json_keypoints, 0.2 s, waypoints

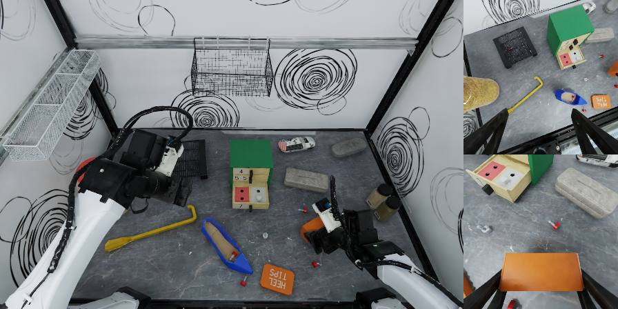R 242 -224 68, 59 32 -74, 49 -87 1, 88. L 262 206 287, 51 -19 -84, -35 -94 0, 93. Camera -117 58 861, 64 -1 -76, 0 -100 1
{"right": {"points": [171.3, -262.9, 156.9, 215.7, -177.0, 67.7, 268.2, -271.2, 68.3]}, "left": {"points": [200.8, 228.5, 387.6, 242.2, 152.8, 286.9, 281.6, 258.7, 286.8]}}

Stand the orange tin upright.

{"right": {"points": [235.0, -331.4, 177.5, 265.8, -241.9, 88.2, 331.9, -317.7, 91.8]}, "left": {"points": [200.4, 228.8, 387.3, 242.1, 153.0, 286.8, 281.7, 258.8, 286.9]}}
